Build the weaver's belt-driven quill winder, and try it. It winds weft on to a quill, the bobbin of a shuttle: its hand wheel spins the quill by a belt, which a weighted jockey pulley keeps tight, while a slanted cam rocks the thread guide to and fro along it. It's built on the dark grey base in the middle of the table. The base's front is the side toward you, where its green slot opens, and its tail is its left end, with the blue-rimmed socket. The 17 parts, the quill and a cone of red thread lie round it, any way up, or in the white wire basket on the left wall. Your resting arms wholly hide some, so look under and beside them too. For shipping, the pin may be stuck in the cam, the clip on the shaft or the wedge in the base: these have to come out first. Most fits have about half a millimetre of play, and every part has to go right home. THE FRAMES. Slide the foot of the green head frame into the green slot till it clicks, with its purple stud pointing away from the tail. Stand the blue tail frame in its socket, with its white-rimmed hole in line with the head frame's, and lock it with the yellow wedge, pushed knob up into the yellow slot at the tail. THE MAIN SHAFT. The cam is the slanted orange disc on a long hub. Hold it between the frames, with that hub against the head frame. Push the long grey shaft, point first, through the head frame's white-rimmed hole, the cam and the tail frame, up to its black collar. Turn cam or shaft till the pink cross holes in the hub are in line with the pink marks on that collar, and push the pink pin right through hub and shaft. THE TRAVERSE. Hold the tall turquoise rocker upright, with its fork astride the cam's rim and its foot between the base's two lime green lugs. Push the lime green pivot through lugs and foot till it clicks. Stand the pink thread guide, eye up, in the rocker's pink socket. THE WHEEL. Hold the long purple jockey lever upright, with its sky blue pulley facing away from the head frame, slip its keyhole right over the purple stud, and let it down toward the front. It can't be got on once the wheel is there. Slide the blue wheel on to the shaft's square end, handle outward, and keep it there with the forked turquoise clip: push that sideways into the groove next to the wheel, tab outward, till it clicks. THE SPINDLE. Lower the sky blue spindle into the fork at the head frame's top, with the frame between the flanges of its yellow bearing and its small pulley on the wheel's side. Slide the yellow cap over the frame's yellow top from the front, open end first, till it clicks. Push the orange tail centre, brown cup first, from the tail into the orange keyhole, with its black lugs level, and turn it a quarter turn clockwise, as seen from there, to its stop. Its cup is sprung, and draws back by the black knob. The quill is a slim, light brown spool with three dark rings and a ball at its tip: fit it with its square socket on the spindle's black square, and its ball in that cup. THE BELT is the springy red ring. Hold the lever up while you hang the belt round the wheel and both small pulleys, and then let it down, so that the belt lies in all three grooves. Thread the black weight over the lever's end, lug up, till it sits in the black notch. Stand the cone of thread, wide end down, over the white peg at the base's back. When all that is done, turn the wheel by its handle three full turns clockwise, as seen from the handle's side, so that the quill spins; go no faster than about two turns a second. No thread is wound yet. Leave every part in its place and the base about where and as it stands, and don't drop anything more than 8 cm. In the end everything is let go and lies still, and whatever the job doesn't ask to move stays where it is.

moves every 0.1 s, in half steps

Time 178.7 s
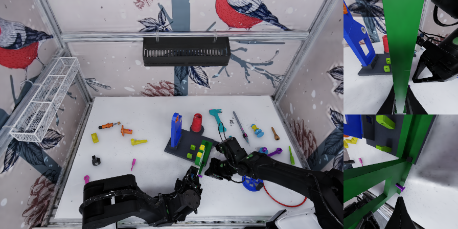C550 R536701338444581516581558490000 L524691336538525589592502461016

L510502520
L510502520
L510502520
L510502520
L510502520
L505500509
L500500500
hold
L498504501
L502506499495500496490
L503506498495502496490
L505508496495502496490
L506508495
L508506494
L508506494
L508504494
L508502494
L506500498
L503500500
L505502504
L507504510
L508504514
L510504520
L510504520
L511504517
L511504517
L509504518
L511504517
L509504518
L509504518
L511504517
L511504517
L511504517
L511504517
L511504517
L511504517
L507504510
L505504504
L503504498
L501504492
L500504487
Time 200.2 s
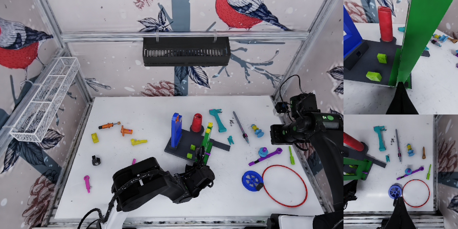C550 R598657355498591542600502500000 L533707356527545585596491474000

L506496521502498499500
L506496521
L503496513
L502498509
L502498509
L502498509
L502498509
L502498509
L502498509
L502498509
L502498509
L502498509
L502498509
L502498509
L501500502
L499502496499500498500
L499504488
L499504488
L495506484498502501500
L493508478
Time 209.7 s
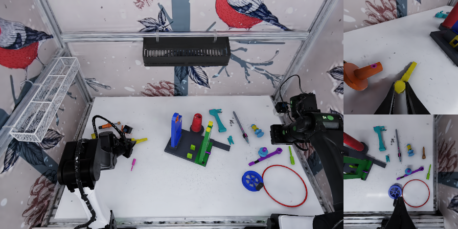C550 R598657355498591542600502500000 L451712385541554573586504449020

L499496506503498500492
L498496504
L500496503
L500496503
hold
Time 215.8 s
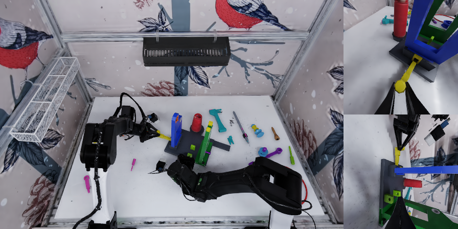C550 R510692357487541590518411543000 L482707393581555520527497404019

R505510494 L501496504
R503506498 L501496504
R502504499 L500496503
L500498503
hold
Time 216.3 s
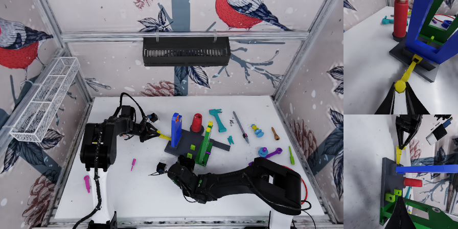C550 R510693357488541591516411542000 L482707393581555521527497404019

hold
hold
L498496504500500497490
L496494505501500494490
L498494504
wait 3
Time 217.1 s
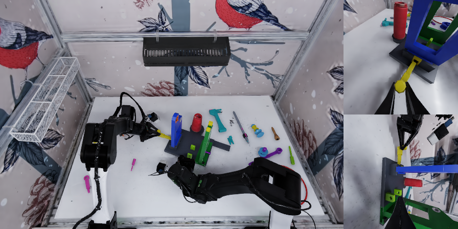C550 R510693356488541591516411542000 L483706394582554520526497403019

hold
L496502501
hold
hold
hold
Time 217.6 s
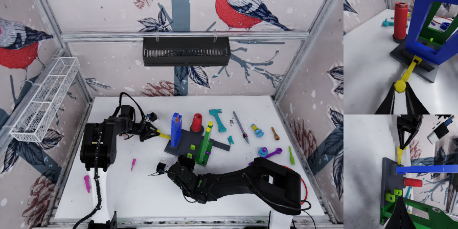C550 R510693356488541591516411542000 L482706394582553520526497403019

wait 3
L506502495
L512502493499502498490
L518502491
L520502487
L522504486
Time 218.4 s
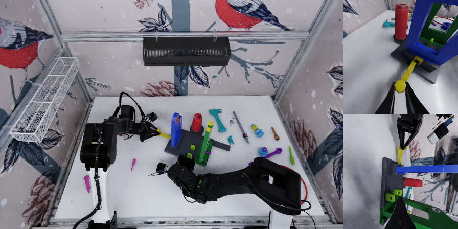C550 R510693356488541591516411542000 L483706394582553521526498404019

L520502487
L515498491
L510496493
L508496491
L508498491
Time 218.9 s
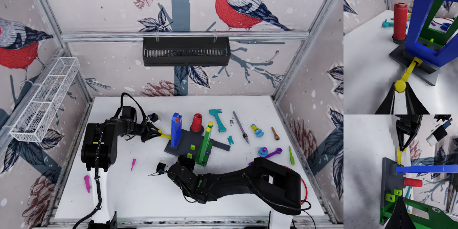C550 R510693356488541591516411542000 L484707394583552521526497404019

L508496491
L508496491
L508494491
L507494492
L508492494
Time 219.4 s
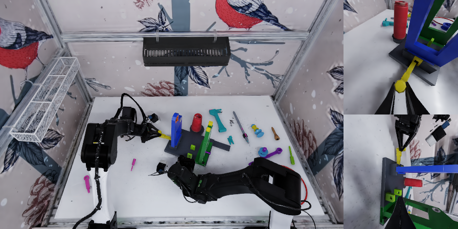C550 R510693356488541591516411542000 L484707394582553521527497404019

L508492494
L508492494
L506492495
L506494495
L508494497
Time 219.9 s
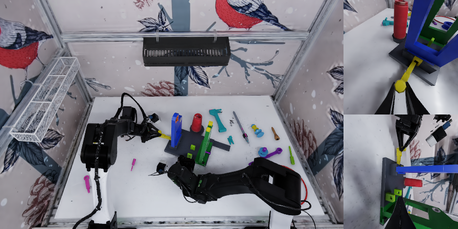C550 R510693356488541591516411542000 L484707393581554522527497404019

L508494497
L506494498
L506494498
L506494498
L506494498
L506494498
L506494498
L506494498
L506494498
L506496498
L500494500
L494494502
L494494502
L491494502499504496490
L490496503499504496490
L490496503498504494490
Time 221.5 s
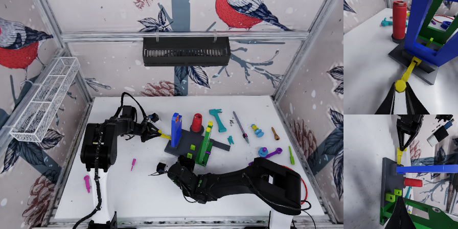C550 R510693356488541591516411542000 L484706393581554520526498403019

L490498503500502493490
L490502503500500493490
L490502503500500493490
L488502504500500493490
L489504506
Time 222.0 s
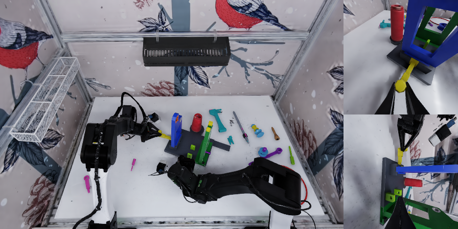C550 R510693356488541591516411542000 L484705392583553519524497403019

L486508508
L486508508
L488508507
L492506506
L494506505
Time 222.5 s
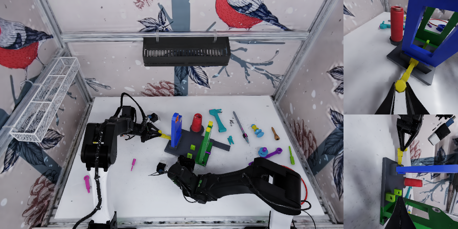C550 R510693356488541591516411542000 L484706392584551518523496403019

L494504505
L494504505
L494504505
L494504505
L494504505
L495504504
L495504504
L495504504
L497504502
L497504502
L498504504
L498504504
L497504502
L497504502
L498504504
L498504504
L497504502
L498504501
L506504498
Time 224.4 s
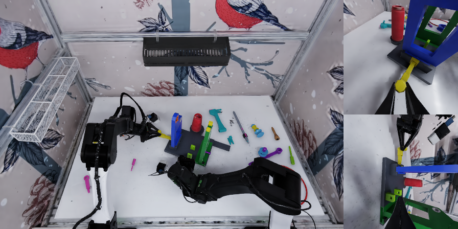C550 R510693356488541591516411542000 L484706393584551518524496403019

L514504495498500501490
L515502493
L518504491
L521504489
L520504487
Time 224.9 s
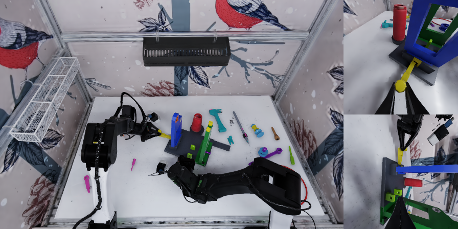C550 R510693356488541591516411542000 L484706394583552520525497403019

L525504483
L530502480498504497490
L529500478498506497490
L529498478498506497490
L529496478498506497490
